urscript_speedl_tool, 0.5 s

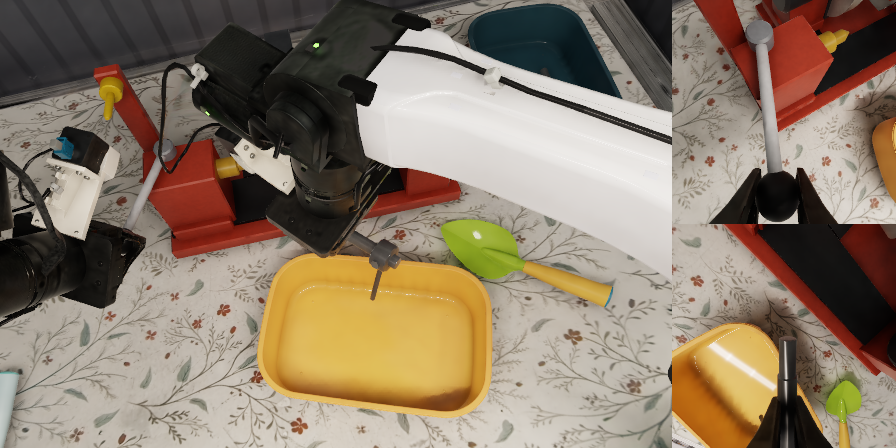R -43 467 256, -9 98 18, 59 -10 80, 12. L -261 478 246, 19 78 59, 95 0 -31, 28. Camera 625, -7 88 47, 100 8 0

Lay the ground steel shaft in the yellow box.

speedl(in_tool([0.004, -0.010, -0.004, 0.21, 0.06, 0.66]), a=5) # right
rq_move(255) # right
speedl(in_tool([0.001, 0.035, -0.007, 0.18, 0.00, -0.20]), a=5) # left
rq_move(112) # left
